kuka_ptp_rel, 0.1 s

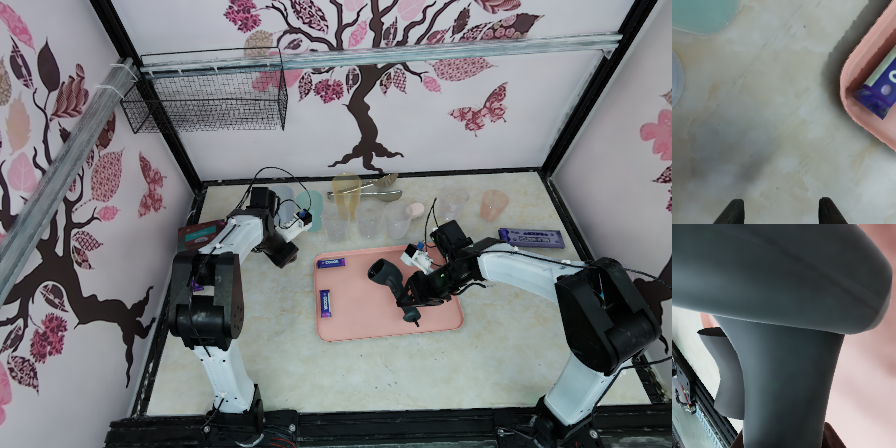R joints 28 103 61 -33 -42 14, 262 -41 73, -13 69 -71, 27 -67 -69, 34. L joints -3 108 75 -40 12 45, 408 260 66, 29 -20 -94, -73 -68 -8, 39. Camera -120 76 886, 60 5 -79, 2 -100 -5

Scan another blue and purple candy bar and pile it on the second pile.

R: GRIP(0.0)
L: PTP_REL {A1 -1.29, A2 1.45, A3 2.21, A4 -1.57, A5 1.20, A6 2.60}
L: GRIP(39.7)
